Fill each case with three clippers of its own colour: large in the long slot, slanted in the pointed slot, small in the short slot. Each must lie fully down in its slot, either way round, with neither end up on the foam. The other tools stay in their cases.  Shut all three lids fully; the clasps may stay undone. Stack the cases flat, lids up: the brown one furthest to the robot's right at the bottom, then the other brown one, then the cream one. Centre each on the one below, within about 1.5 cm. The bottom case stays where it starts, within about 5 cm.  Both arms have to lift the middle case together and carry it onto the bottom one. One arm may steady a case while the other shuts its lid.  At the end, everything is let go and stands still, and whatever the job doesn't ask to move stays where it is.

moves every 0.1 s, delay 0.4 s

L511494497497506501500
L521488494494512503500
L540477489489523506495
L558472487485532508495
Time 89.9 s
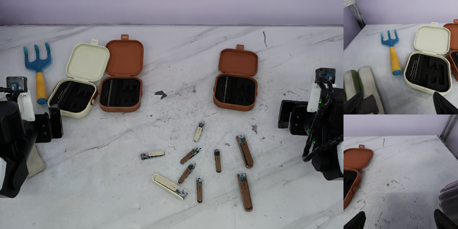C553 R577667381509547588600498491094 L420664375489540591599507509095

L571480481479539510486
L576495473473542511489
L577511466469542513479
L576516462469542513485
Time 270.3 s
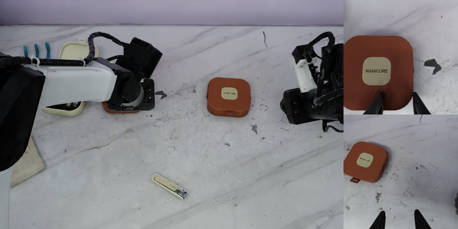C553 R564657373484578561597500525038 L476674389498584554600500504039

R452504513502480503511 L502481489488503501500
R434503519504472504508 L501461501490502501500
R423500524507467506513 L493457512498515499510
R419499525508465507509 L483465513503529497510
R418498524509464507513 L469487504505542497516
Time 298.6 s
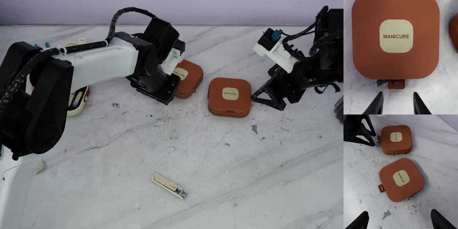C553 R549655384442573536555503583085 L494676395520592535586500450040

L505480505505500497500
L505479505505500497500
L505479505506500497500
L505479505506500497500
L505479505506500497500
L505480505505500497500
L504480505506500497500
L504480505505500497500
L504480505505500498500
L504479505505500498500
L504479505505500498500
L503479506505499498500
L503479506505499498500
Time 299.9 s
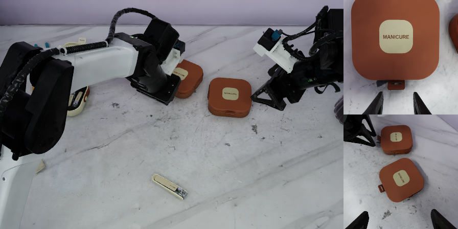C553 R549655384442573536555503583085 L494677395521591535586500450040

L502480506505499498500
L503481505505499498500
L503482505504500498500
L502483505504500498500
L503483505504500498500
L502483505504500498500
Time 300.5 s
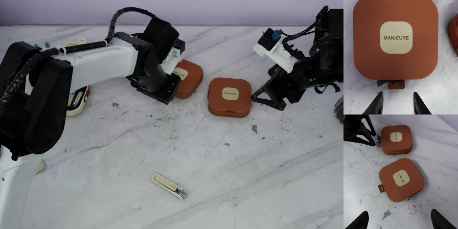C553 R549655384442573536555503583085 L494676395521591535586500450040

L503483505504500498500
L503490508506500497500
L505497511507500497500
L505503511506500497500
L505506510503501499500
L503508508
L503511505
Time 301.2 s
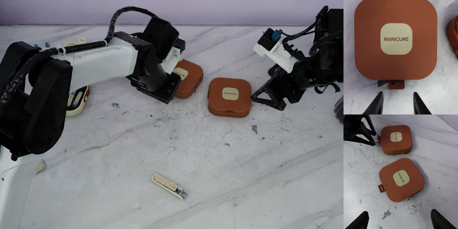C553 R549655384442573536555503583085 L495676395522591536587499450040

L503510505
L503507505
L503505505
L503504505
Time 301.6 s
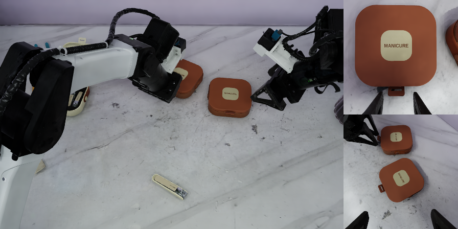C553 R549655384442573536555503583085 L495676397523589539587499450040

L503505505
L503505505
L503505505
L503505504
L503505504
L503504504
L503502504
L503501504
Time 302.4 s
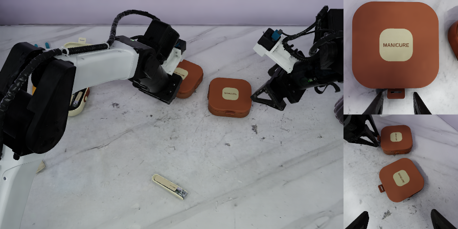C553 R549655384442573536555503583085 L496677397523589538587499450040

L502501504
L502501503
L502501503
L502502503
L502502503
L502502503
L502502503
L502502503
L502501503
L502500502
L501499501
hold
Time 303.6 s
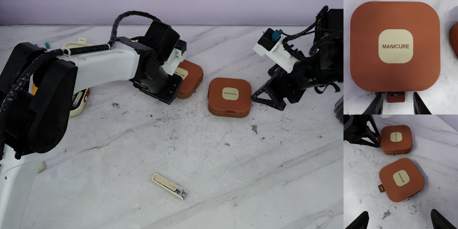C553 R549655384442573536555503583085 L496678397523589539586500450040

hold
L501499501500500500472
L500499500500500500472
L500499500500500500484
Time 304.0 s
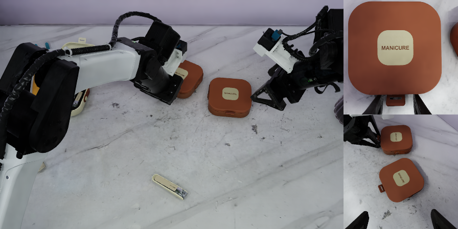C553 R549655384442573536555503583085 L496679398523589539586500449040

L500500500500500500492
L500500500500500500492
L500500500500500500492
hold
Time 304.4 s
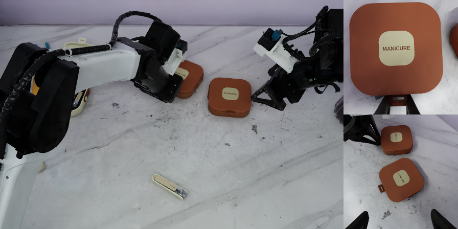C553 R549655384442573536555503583085 L496679398523589539586500449021

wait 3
L499500494500497500490
L498500488500494500490
L496500481500491500490
L493499475498489500490
L492500469497488501490
L491500467496487501490
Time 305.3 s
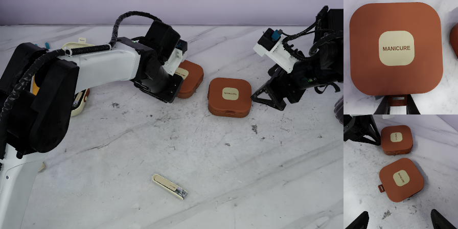C553 R549655384442573536555503583085 L496679398523589540586500449021

L491500467497487501490
L490499467497486501490
L490499468497486501490
L489499468497486501490
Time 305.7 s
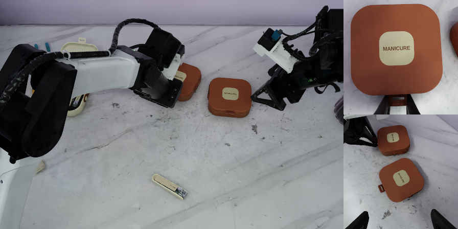C553 R549655384442573536555503583085 L496679394521588543590500456021

L489499469497486501490
L488499468497486501490
L488499468497486501490
L488499468497486501490
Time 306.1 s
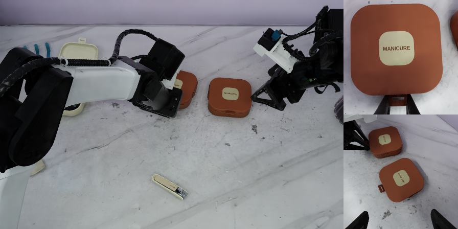C553 R549655384442573536555503583085 L495679387517588545594500465021

L488498468497485501490
L487498468498485501490
L487498468498486501490
L486498469498486502490
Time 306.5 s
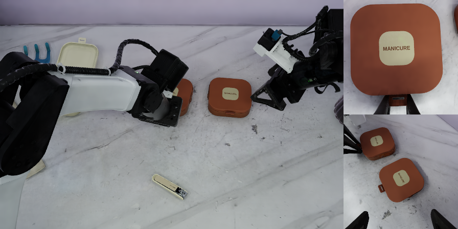C553 R549655384442573536555503583085 L493679380512588546597500475021

L487498477498489502490
L488498483498492502490
L488498487498494502490
L488498488498495502490
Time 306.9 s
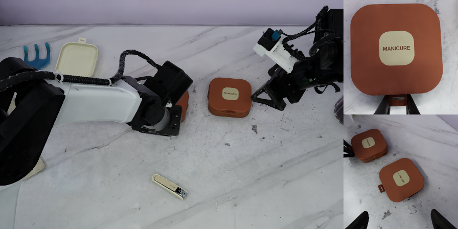C553 R549655384442573536555503583085 L493679373508588547599499485021

L488498488498496503490
L488499488497497503490
L488498488498497503490
L488498488498497503490
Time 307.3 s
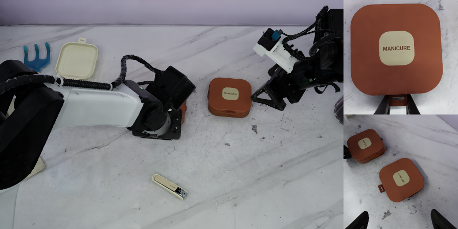C553 R549655384442573536555503583085 L493678371506588547600498490021

L488498488498497503490
L488498488498497503490
L489498488498497503490
L490498491498498503490
L495498495
L497498498
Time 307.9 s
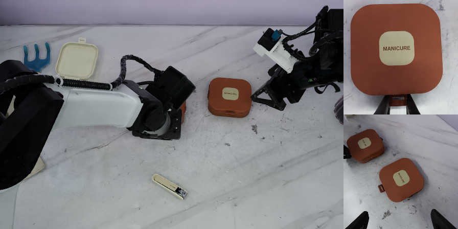C553 R549655384442573536555503583085 L492678371506588547600498491021

L497498498
L497498498
L497498498
L497498498
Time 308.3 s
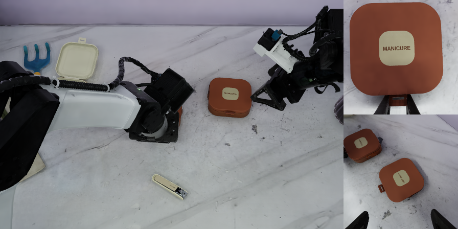C553 R549655384442573536555503583085 L490679369504589546600500493021

L497498498
L498498499
L498498500
L498498500
L499498500
L499499500
L499499501
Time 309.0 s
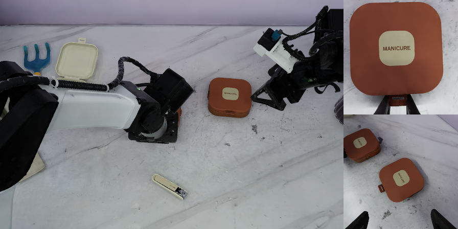C553 R549655384442573536555503583085 L490678368503589545600500493021

hold
R494501499500497500500 L500496503502500500522
R488503499500495500500 L501494505503500500522
R478505499500491500500 L501480504503500499516
R468506499501487499500 L502465502503500499500
R457504499502483499500 L500449506505509496506
R453503499503480499500 L499439511508519493506
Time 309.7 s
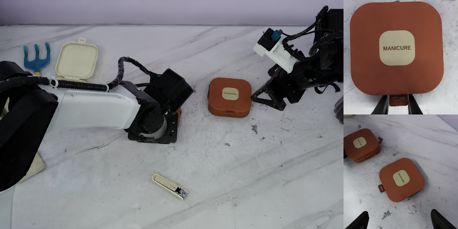C553 R549655384442573536555503583085 L490678368503589545600500494025

R452503499503480499500 L494455518512536488514
R451504497502480499500 L488478522514549486512
R451504496501480500500 L488499525515560485518
R451504495501481500500 L500501528519567483511
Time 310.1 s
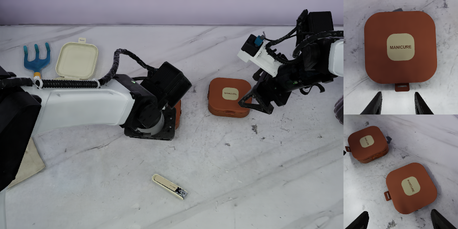C553 R540659384439574528546504589085 L489670367504589546600500491045

R451504494501481500507 L509492529523572479517
R452504493500482500507 L512492526525575477511
R458508493500484501506 L510495521525574477516
R465512494499486501500 L508493518525571475510
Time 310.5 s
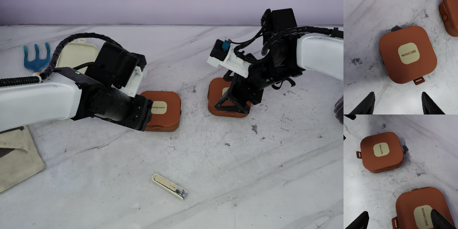C553 R527662384437575519530502595085 L479665371526585545593492463063

R478516493499490501500 L508500507521560478510
R486516495499493501500 L507511497516549480505
R492508496500495501500 L507510487509533484500
R493502498501496502500 L508505485505520487500
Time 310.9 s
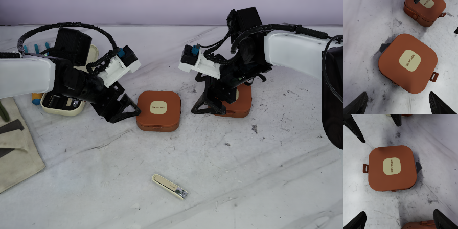C553 R510665384435576508512500599092 L474667383566571524546487412086

R493498498501497502500 L507496489503511490500
R493498498501497502500 L506493497503507491500
R493498498501497502500 L505494500502505492500
R493498498500497502500 L505494502502503492500
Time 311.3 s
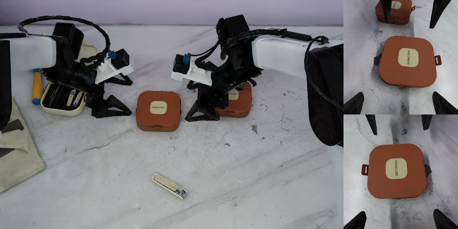C553 R508671383436576503507502600092 L474671386580560501505496400093

R493498498500497502500 L505495503502502492500
R493498497500497502500 L505496502501502492500
R493498498500497502500 L505496502501502492500
R493498498501497502500 L505496502501502492500
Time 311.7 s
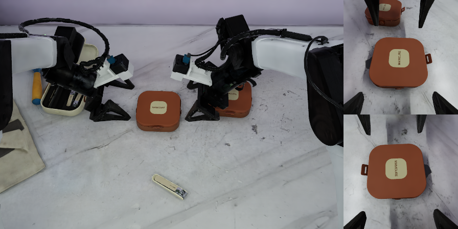C553 R508671383436576503507502600092 L474670384581559497499497400093

R493498498500497502500 L505496502501502493500
R493498498500497502500 L504497503501502493500
R493498498500497502500 L504497503501502493500
R493497498501497502500 L504498503501502494500
R493497498501497502500 L504498502501501494500
R494497498501498502500 L503499502500501495500
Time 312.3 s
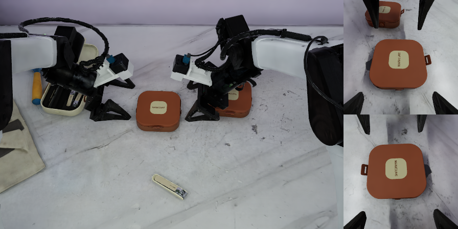C553 R508671383436576503507502600092 L475670384582558497498497400093

R495497498501498502500 L503499502500501495500
R495497499 L503500502500501495500
R495497498 L503499502500501495500
R495497498 L503499502500501495500
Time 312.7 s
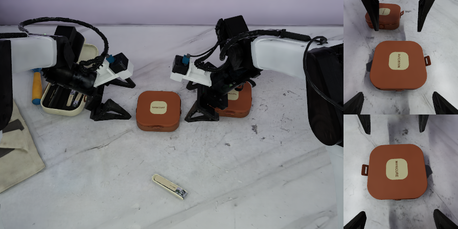C553 R507671383435576503507502600092 L475669384582557497498498400093

R496497498 L503499503500501495500
R496497498 L503500502500501495500
R496497498 L503500502500501495500
R496497498 L503499502500501495500
R496497498 L503499503500501495500
R495505498 L503508502500501495500
R494512498 L503514502500501495500
R494517498 L503519501500501495500
R496521497 L503520500500501495500
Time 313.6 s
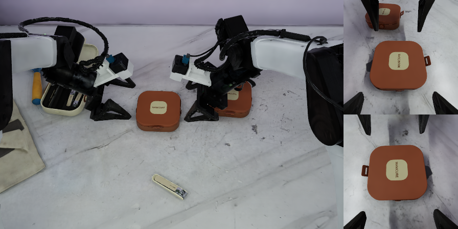C553 R507671383435576503506502600092 L475669384582557497498498400093

R499518498 L503517499500501495500
R499514499 L505513500500501495500
R498512500 L506512501500501495500
R497513499 L506513500500501495500
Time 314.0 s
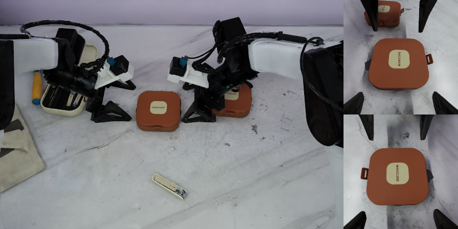C553 R505672383434575503504500600092 L475672384582557497498498400093

R497515498 L507514499499501495500
R497516497 L508515498499501495500
R498513497 L509512498499501495500
R500510498497501499500 L508509498499501495500
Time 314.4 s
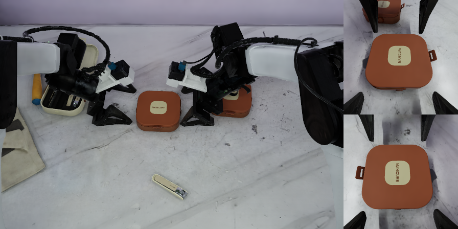C553 R504675383434575503504499600092 L475675384582557497498499400093

R501507498497502499500 L507506498498501495500
R501506498497502499500 L506505498498501495500
R501505499498502499500 L505505497498501495500
R501505499 L505505498498501495500
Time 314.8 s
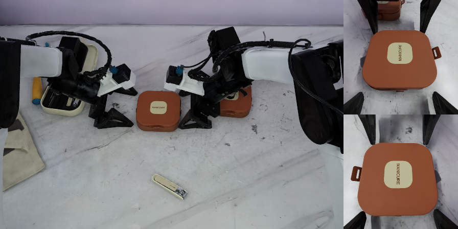C553 R503678383433575503503499600092 L476678384582557498498499400093

R501505499498502499500 L505505498498501495500
R501505498498502499500 L505505498498501495500
R502505498497502499500 L505505498498501495500
R502505498 L505505498498501495500
R502505498 L505504498498501496500
R502505498 L503500499
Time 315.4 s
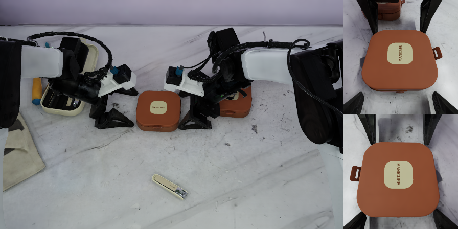C553 R503678383433575503503499600092 L476678384582557498498500400093

R502505498 L503497500
R502504498 L502497501
R501503499 L502498501
R501502499 L501498501
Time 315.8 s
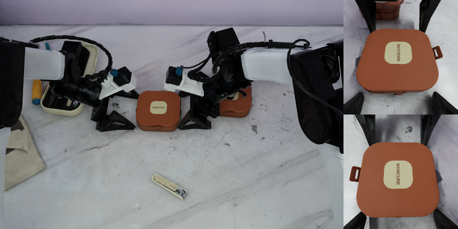C553 R503678383433575503503500600092 L476680383584554496497497400093

R501501499 L501498501
L501498501
L501498501
L501498501
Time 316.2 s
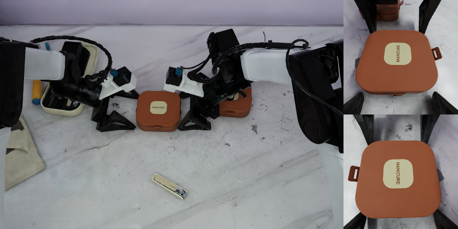C553 R503679383434575502504501600092 L477680383584554496497497400093

L501498501
L501498501
L501498501
L501499501
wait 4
R495499503502500500500 L504503501501500501500
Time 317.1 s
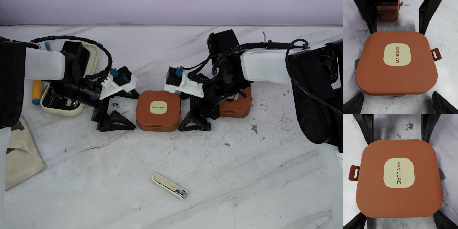C553 R503680382434575502505502600092 L477680383584553496497497400093

R489499506 L508507500500500502500
R486499504503499501500 L510508497
R484498503503497502500 L509509494498501502500
R483494502504497504500 L508508493498501501500
R479490501505495506500 L511506491498503500500
R477487502506495507500 L511504492499503499500
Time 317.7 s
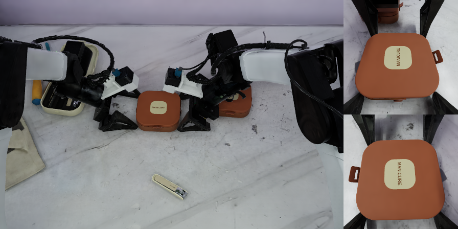C553 R502680382434575501504502600092 L479679383585553496496498400093

R476483503506495509500 L512502492499503499500
R476480505507495509500 L512499494500503498500
R477477506507495510500 L511495495500503497500
R478461504508495510500 L511477498502503496500
R479444502509495510500 L511460500503503496500
R479440503509495511500 L511456501504503495500
R479437504510495511500 L511453502506502495500
R479443504510495511500 L511459501506502495500
R479450504510495511500 L511467501506502495500
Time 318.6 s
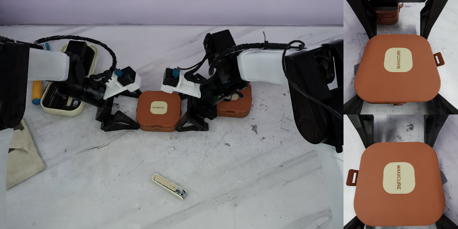C553 R502680382434575501504502600093 L479679383585553495496498400093

R478456503509495511500 L511473500505503495500
R479458503509495511500 L511475500505503496500
R479458503509495511500 L511475500505503496500
R479459503509495511500 L511475500505503495500
